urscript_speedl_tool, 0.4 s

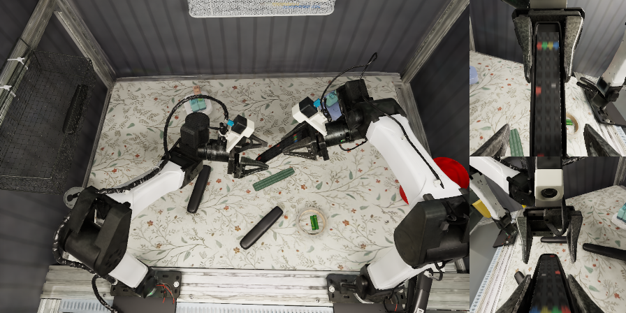R 92 615 318, -94 33 -7, 3 29 96, 35. L 31 653 310, 99 15 -7, -3 -26 -96, 72. Camera 868, -6 90 43, 100 6 0

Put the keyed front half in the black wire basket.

speedl(in_tool([0.001, -0.002, 0.000, 0.00, 0.00, -0.01]), a=5) # right
rq_move(255) # right
speedl(in_tool([0.001, 0.001, 0.000, 0.01, 0.02, -0.01]), a=5) # left
rq_move(49) # left
